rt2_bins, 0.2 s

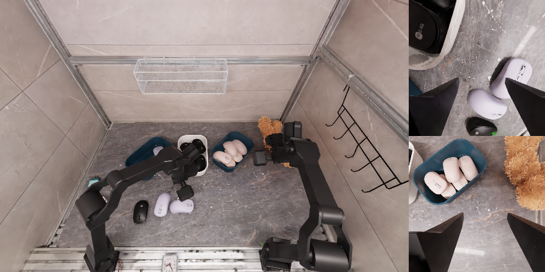R 343 -340 195, 47 5 -88, 11 -99 0, 65. L 274 47 81, 3 -1 -100, -89 -45 -3, 69. Camera -48 -56 803, 65 -1 -76, -1 -100 0

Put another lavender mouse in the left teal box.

0 128 128 128 128 128 128 58 102 126 124 130 132 86 50
